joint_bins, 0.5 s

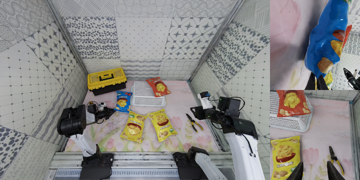R joints -17 49 61 -59 -17 -18, 246 -320 257, 69 12 -72, 16 -99 -1, 42. L joints 14 109 33 27 65 -46, 345 236 40, 49 -82 -31, 22 -24 95, 6. Camera -41 61 799, 63 0 -78, 0 -100 0

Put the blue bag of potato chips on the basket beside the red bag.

128 128 128 128 128 128 114 144 115 137 77 142 159 7
